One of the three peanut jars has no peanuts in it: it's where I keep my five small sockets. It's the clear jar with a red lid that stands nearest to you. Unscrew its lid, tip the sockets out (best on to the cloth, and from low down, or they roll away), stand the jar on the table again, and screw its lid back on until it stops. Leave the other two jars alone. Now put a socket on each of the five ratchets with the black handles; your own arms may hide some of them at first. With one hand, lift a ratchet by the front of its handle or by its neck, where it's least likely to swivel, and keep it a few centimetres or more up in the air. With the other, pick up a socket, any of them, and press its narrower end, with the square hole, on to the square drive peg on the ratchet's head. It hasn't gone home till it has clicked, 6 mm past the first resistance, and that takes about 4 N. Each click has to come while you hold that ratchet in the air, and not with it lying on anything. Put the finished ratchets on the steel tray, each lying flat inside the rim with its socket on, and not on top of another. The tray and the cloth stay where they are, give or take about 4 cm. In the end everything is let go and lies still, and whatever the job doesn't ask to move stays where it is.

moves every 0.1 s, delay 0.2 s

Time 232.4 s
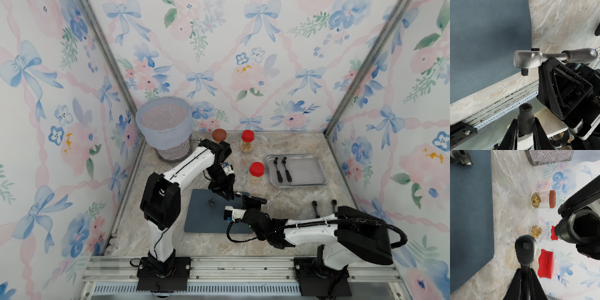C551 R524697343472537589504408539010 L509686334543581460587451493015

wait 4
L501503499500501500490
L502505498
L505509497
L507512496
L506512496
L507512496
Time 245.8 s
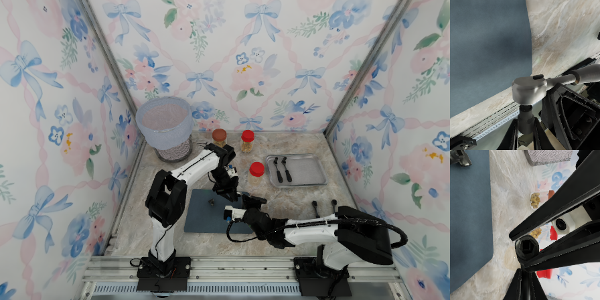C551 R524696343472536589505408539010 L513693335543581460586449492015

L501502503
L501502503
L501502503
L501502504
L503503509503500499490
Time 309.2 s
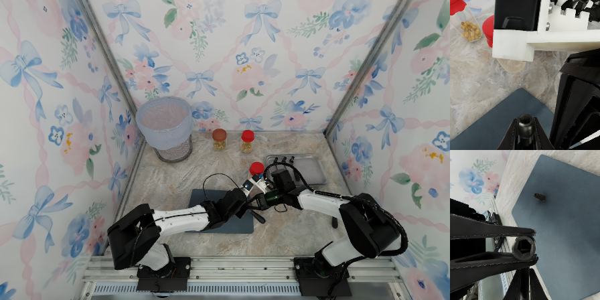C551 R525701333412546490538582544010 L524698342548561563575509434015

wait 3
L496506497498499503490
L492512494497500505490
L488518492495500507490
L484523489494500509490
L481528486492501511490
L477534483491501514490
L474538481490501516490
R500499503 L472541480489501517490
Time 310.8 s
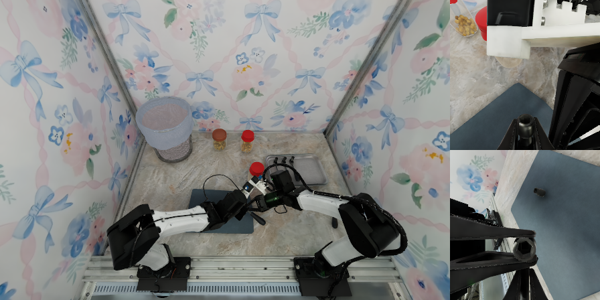C551 R525702331413547488539582543010 L523700340548563561574508433015

R500495508 L464550477487501522490
R500495508 L463551477487501523490
R500495508502501502491 L463551477487501523490
R501494509502501502491 L463550477487501522490
R501494509502502502491 L463550478488501522490
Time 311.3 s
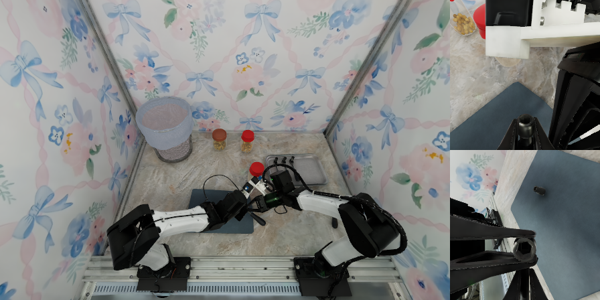C551 R525702331413547488539582542010 L523700340548564560573508433015

R501493509503502502491 L463549478488501522490
R501493510503502502491 L463549479488500522490
R501493510503502502491 L463549479488500522490
R501493510503502502491 L463549479488500522490
R500493510503502502491 L463549479489501522490
R501493510503502502491 L466548477488502522490
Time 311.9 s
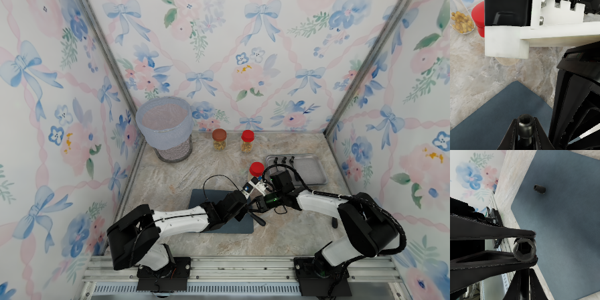C551 R525702330413547487538582542010 L523701339548564559573507432015

R501493510503502502491 L468548475487503521490
R500493510503502502491 L470548473486503520490
R500493510503502502491 L471548473486504519490
R500492511503502502491 L472547472486504519490
R500492511503502502491 L474547471485505518490
R500492512504502502491 L476546469485506517490
R500492513504503502491 L476546470486506517490
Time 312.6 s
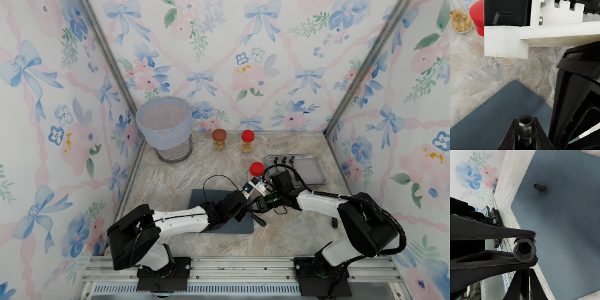C551 R526703330413548486539582541010 L523701339549565558573506432015

R499491513505503503491 L475545471486505518490
R499491514505503503491 L475545472487505518490
R499491515506503503491 L475545473487505518490
R499490516506503503491 L475544474487505518490
R499490516506503503491 L475544474487505518490
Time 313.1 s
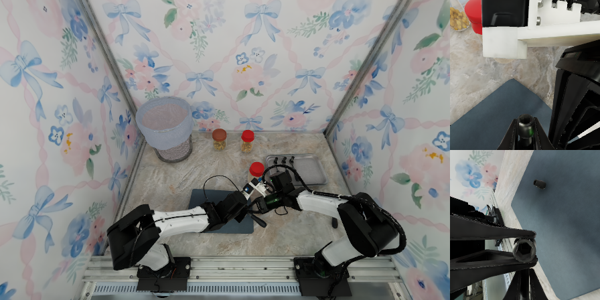C551 R526703329413547485539583540010 L524702338549566557572505431015

R499490516506503503491 L475544474487505518490
R499490516506503503491 L474544474487505518490
R499490516506503503491 L476540477489504516490
R499490516506503503491 L478537480490503515490
R499490516506503503491 L480531484492502513490
R499490516506503503491 L482526488494501511490
R499490516506503503491 L484521491496501510490
R499490516506503503491 L487516494497500508490
R499490516506503503491 L489511498499499506490
R499491515506503502491 L491506502501498504490
R499491515505503502491 L494502505503498502490
R499492514505503502491 L496497508504498501490
R500493512504503501491 L498495508504499499490
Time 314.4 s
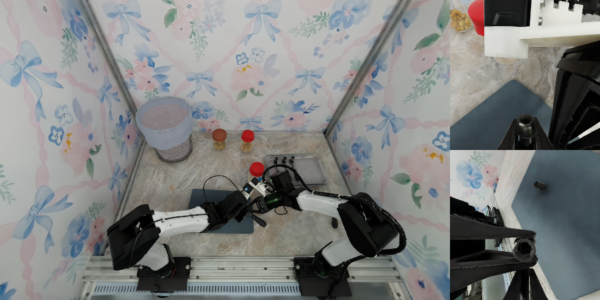C551 R526703330413547486538583541010 L523701338549565559573506432015

R499494510503502501491 L500494508503500498490
R499495508 L500495506499503496490
R499497505 L500498503496506494490
R499499502 L501499500494508494490
L501501497494510494490
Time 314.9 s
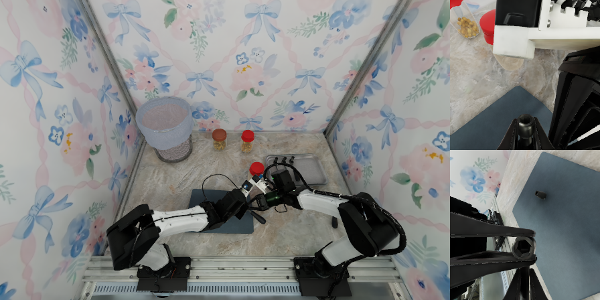C551 R526701333412545489537582544010 L523699342550561561575505434015

R500501498 L501503495495508496490
R500501497 L501503495497506498490
R500501497 L501503495499505500490
R500501497 L500502496499504500490
R500501497 L500502496499504500490
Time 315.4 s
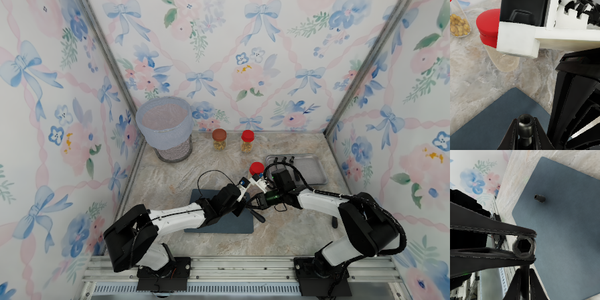C551 R525700334411545490537582544010 L523698342556562555572497430015

R500501497 L500502496499504500490
R500501498 L500502496500503500490
L500502497
L500501498
L500501498
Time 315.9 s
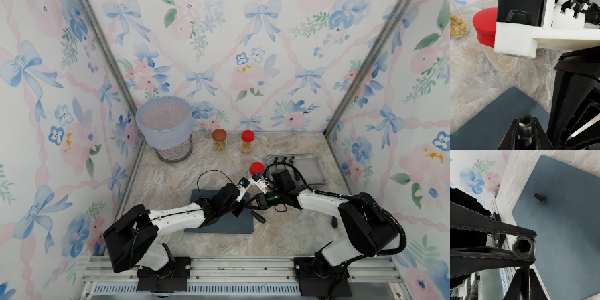C551 R525701333412546490537582544010 L523699342558562554570496429015

L500501498
L500501498
L501500499
L501500500
L502499501
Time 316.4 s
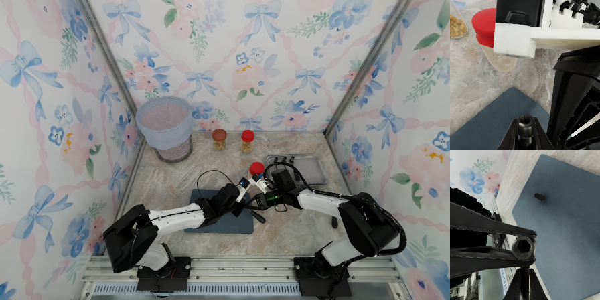C551 R525701333412546490537582544010 L523699342558561554570497428015

L503498502
L504497503
L505495504
L506494505
L507494506
L508493507
L509492508
L510491509
L510490510
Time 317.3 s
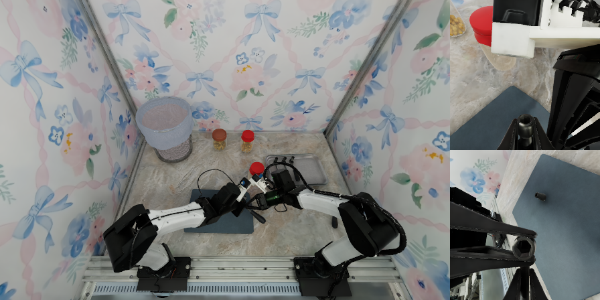C551 R525701333412545489537582543010 L523699342557563552569497428015

L511489510
L512488511502500497490
L513487511502500497490
L513485512502500496490
R499499498 L514484512503500495490
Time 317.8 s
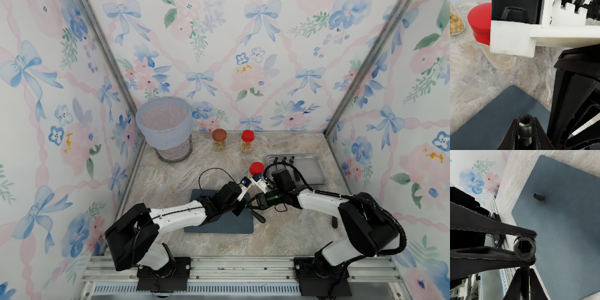C551 R526701334412546490538582543010 L524699342556565551569498428015

R499499498 L514483513503500495490
R499499497 L516482513504499495490
R499499497 L516481514504499494490
R499499497 L517480514505499494490
R499499497 L518479515505499493490
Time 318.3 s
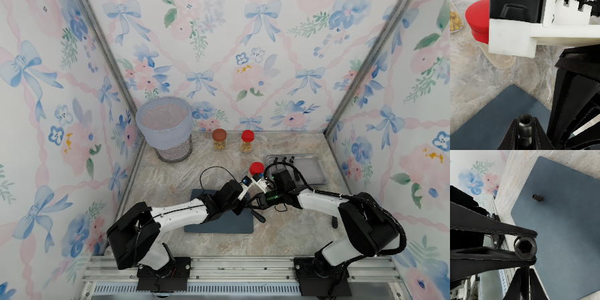C551 R526701334412546491538582543010 L524699342555567550569498428015

R499499497 L518478516505499493490
R499499497 L519477516505499493490
R499499498 L519476517505500492490
R499499498 L519476516506500492490
R499499498 L519476516506499491490
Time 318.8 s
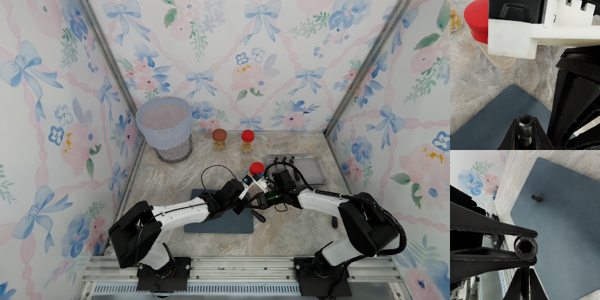C551 R526701334412546491539582543010 L524699343553569549569498428015

R499499498 L519476516506499491490
R499499498 L520475517506499491490
R499499498 L500500500500500500490
R499499498
R499499498
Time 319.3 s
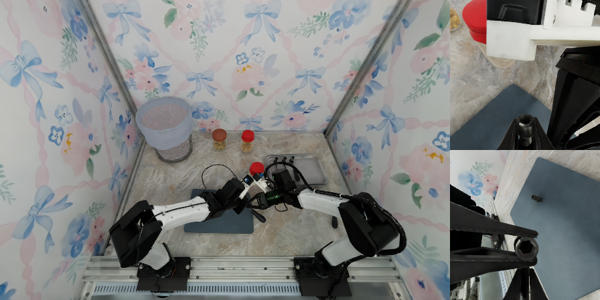C551 R526701334412546491539582543010 L524699343553570548569498427015

L502498502
L502498503
L502498503
L502498503
L502498503
L502498503
L502498503
L502499502
L502499502
L502498503
L502498502
L502499502
L502499502
L502499502
L501499501
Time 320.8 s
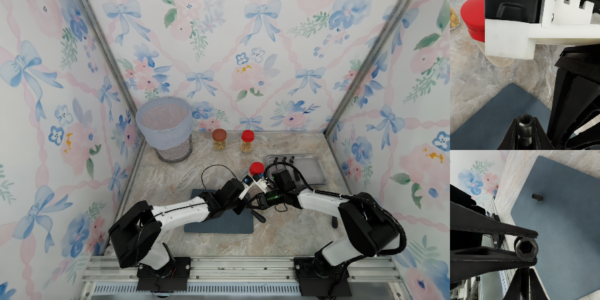C551 R526701334412546491539582543010 L524699342553570548568498427015

L501499501
hold
L499500499501499501490
L497502497502498502490
L495504495503497503490
L491506494504496504490
L489508492504495504490
L487509490504495505490
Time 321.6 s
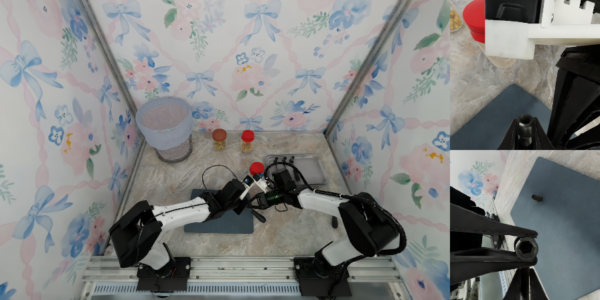C551 R526701334412546491539582543010 L524699343552569550569501428015

L487510491502496505490
L486511490501497505490
L485514489500497506490
L483515487500496507490
L484516488500497508490
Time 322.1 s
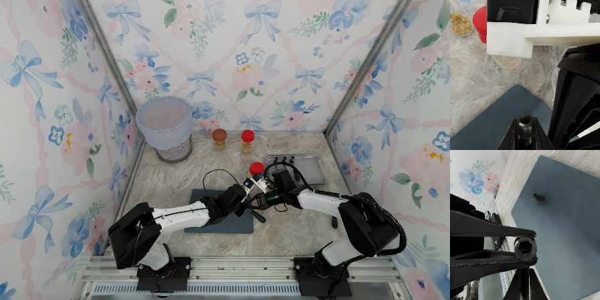C551 R526701333412546490538582544010 L524699342549566557572506431015

R501501502 L484516489499497508490
R502501503 L485516490497498507490
R502501503 L486516491496499507490
R501501502 L487516491496499507490
R501501502 L486516491496499507490
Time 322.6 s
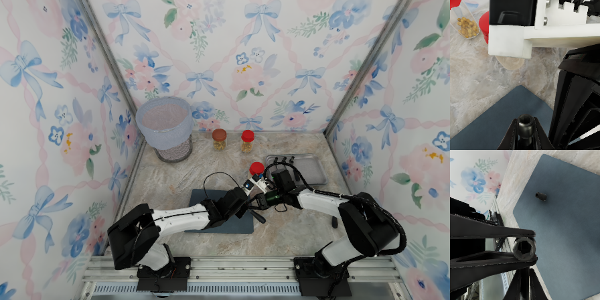C551 R526700333411545489536582544010 L523698342547564561574509433015

R501501502 L486516491496499507490
R501501502 L487516491496499507490
L487516491496499507490
L488515492496499506490
L488515492496500506490
L488515492496500506490
L489512492496500506490
L491510493496500506490
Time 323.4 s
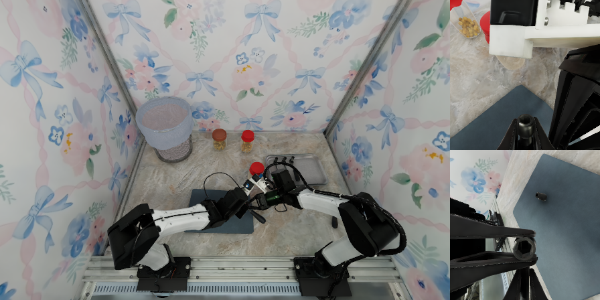C551 R525700333411545489536582544010 L523698342547564562574510434015

L492508494496500506520
L493506495496500506520
R501501501 L494505495497500505516
R500500503 L497505493496502503500
R501500503 L498505493496502503500
R501500503 L499505492496503503500
R501500503 L499505492496503503500
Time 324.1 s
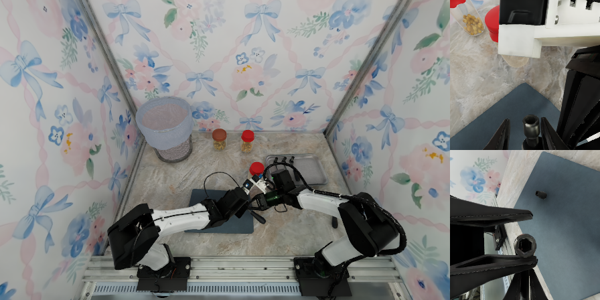C551 R525701332412545488537583543010 L522699342543565563576512436033

R501500503 L499505493496503502500
R501500502 L498505493497502502500
R501500502 L498505493497502502500
R501500502 L499505494497502502500
R501500502 L498505494497502502500
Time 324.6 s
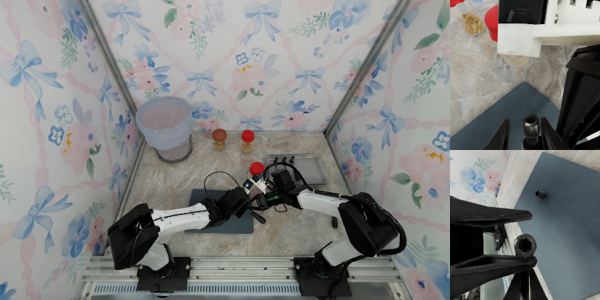C551 R525701332412545489537582543010 L522698342543566562575512435033

R501500502 L500504495497502502500
R501500502 L501503496498502501500
R500500502 L504498497498502501500
R501501502 L507494498498502501500
L506485496
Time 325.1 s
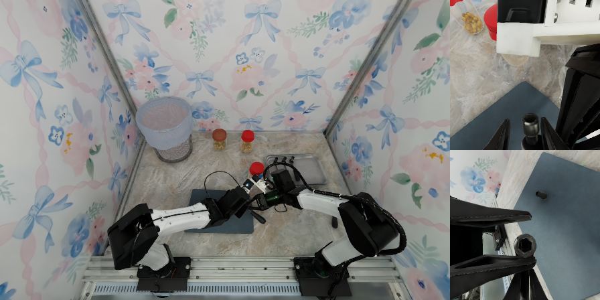C551 R525701333412545489537582543010 L521698342542567562575512435033

L504477494
R500502498 L499471489
R500502497 L494464487501500496500
R508503498499502496491 L490465492503497494500
R515504498499503493491 L492466500505494490500
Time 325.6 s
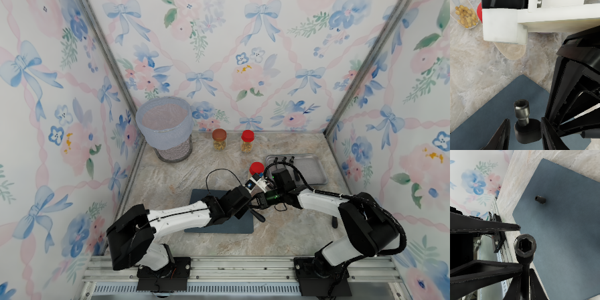C551 R525700334411545491536581545010 L520697338538573556572514432033

R534506503500508487491 L492474507506490488500
R550509506501512482491 L490484510507488487500
R565511508503515476491 L488490513508487487500
R572513507503516473491 L488489516509486486500
R573516505502516472491 L492484520510486484500
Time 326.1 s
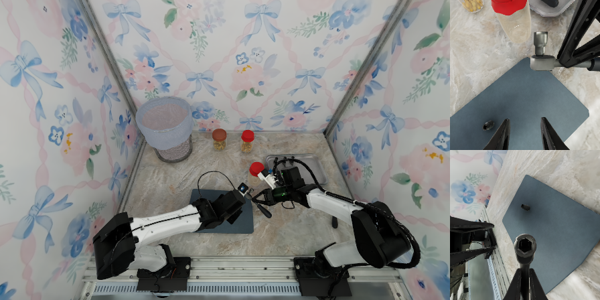C551 R536697340415552507549574546010 L511697333533577555575514435033

R571516505501515472491 L493481523511485482500
R571515505500515471491 L493481523512485482500
R573513506501516471491 L493482522512485482500
R571512512501516472491 L493482523512485483500
R569512516502515473491 L494481523513485483500
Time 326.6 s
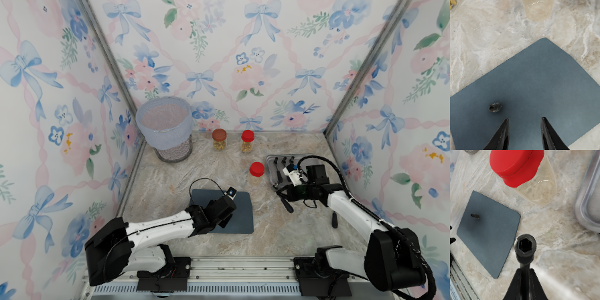C551 R565698349440572535580549535010 L501704332526577558582514445033

R558513530501512477491 L493482523513485483500
R550515542500511479491 L493483523513485483500
R541518556500509482491 L492483524513485483500
R536517564502509484491 L492483524513485483500
R535514567503509485491 L493482523513486483500
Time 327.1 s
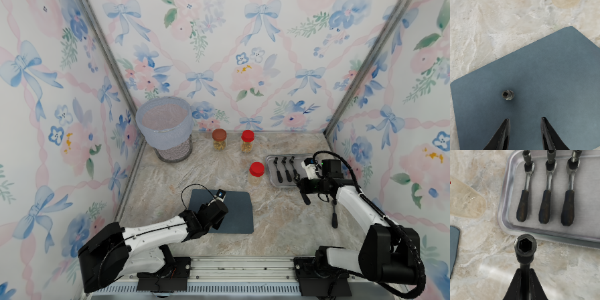C551 R590700361472582549596522518010 L492710332520576562589512456033

R534513569504509485491 L495482523513486484500
R532515563503508488491 L500479523513488484496
R530518557501506490491 L504477523513490485500
R525523544499504493491 L508474523514492486500
R520526535498502495491 L510472522514494486500
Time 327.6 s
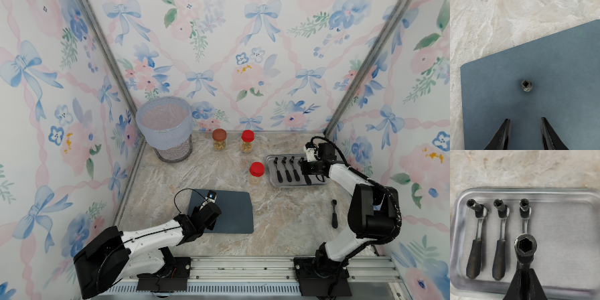C551 R602704388491582556599506508010 L484715333515575565594510467031

R512531524497501497491 L511471521513495487500
R508534518496500498491 L511472521513495487500
R503534511496499498491 L512472521512495488500
R501533507496499498491 L512473520512495488500
R499526503497499498491 L511474518511496489500
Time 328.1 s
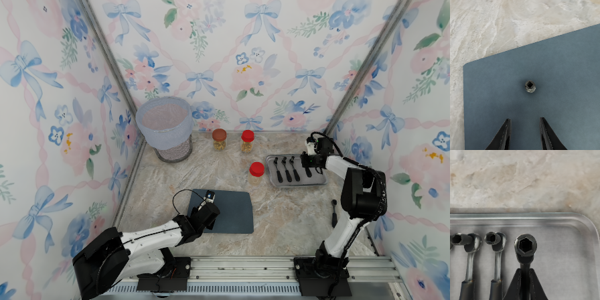C551 R610711401496581558600502504010 L484715334515573566595508470030

R499522501497499498491 L511477516510497490500
R498518499497499499491 L510482512507498492500
R498519497496499499491 L509488509505499494500
R497521495495499499491 L507492506503500496500
R497522494494499499491 L506494504502500498500
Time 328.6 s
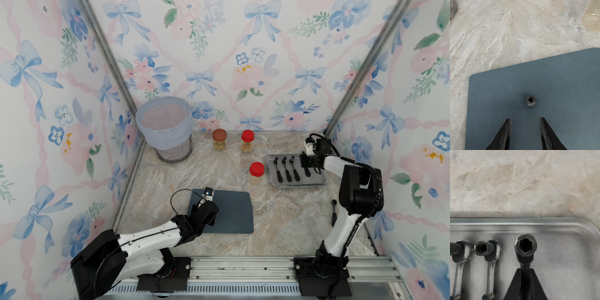C551 R610714404496580560600501505010 L485710337517567572596504474030

R497522493493499499491 L504497502
R497523492493499500491 L502499501
R497520493494500500491 L501502499
R497512494496500500491 L500502498
R498505495 L500502498
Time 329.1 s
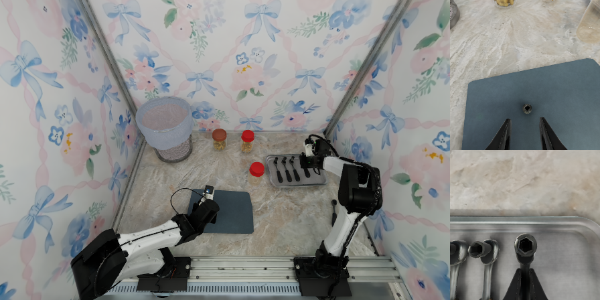C551 R610717404496581558600501505010 L487708339519564575597501475030

R499503496 L500501498
R499503496 L500502499
R499502497 L499501499
R499502497 L499501499
R499501498
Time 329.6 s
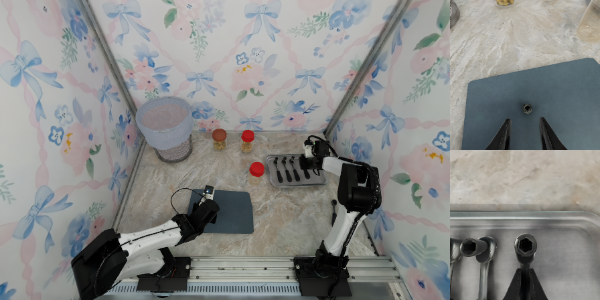C551 R611719403497583556600500505010 L487708339518564574597502475030

hold
hold
R499498501
R499498501
R500498501
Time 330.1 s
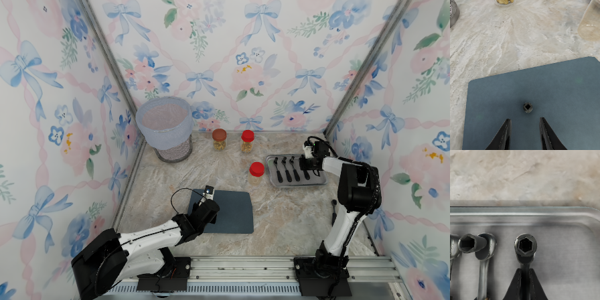C551 R610719402497583555600501505010 L487709339518565574597502475030

R500498501
R500498501
R500498501
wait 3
R500502501 L501503501501500499500
R500505501 L502507501
R500507501 L503513503502500498500
R500510501 L503521503502500498500
R500509502 L501523501502499498500
R500508502 L501518502503499497500
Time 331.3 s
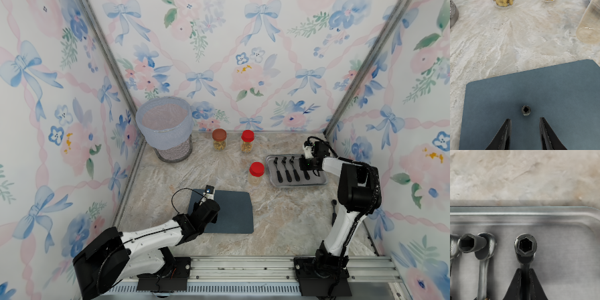C551 R610720402497583556600501505010 L487709340519564575597501475030

R499508502500500500517 L502508502503499497500
R500508501499500500517 L501504502503500497500
R499508501499500500514 L500503500
R499509499 L498506499
R499509499 L497507497
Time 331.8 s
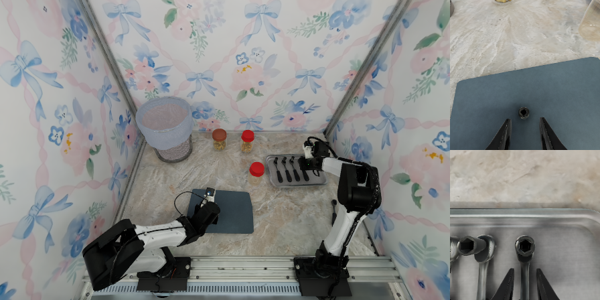C551 R611720403497582557600500505025 L488714341520562576597499475030

R500507499 L496508497
R500504499 L496508497
L498505499
R501496499
R501492498
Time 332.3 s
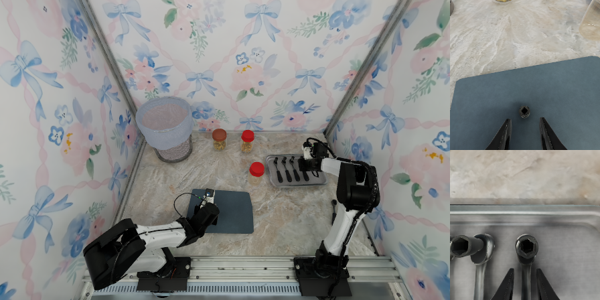C551 R610722403497583555600501505025 L488715340520561576597499475030

R501482493
R502471488
R507464476501503500500
R512459467502505499500
R518466450501508499500
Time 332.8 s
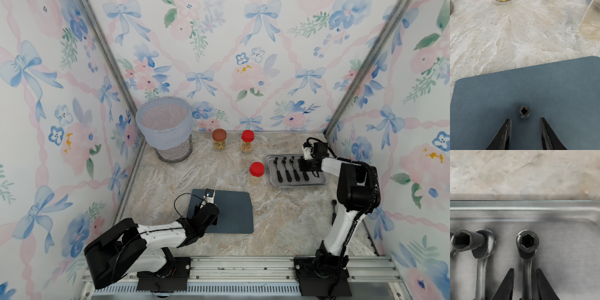C551 R610720401497584554600501505025 L488715340520561577597499475030

R526476439500512500500
R529485432499514500500
R528488433500514500500
R526492434501513500500
R526496433501513500500
